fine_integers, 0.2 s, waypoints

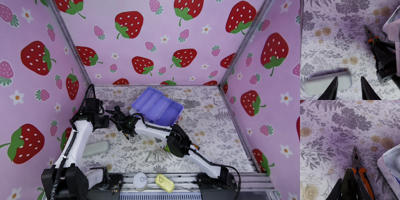R 349 238 75, 63 32 -71, 49 -87 5, 25. L 278 324 172, 42 3 -91, 7 -100 0, 39. Camera -124 53 877, 63 0 -78, -1 -100 0
34932,23756,7498,-26715,-7349,-11261,2473,27836,32397,17166,-30531,-1049,-6741,3912

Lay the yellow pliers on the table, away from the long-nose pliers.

35211,22726,8873,-26789,-7280,-11290,960,26659,31206,17106,-30710,114,-6409,3988
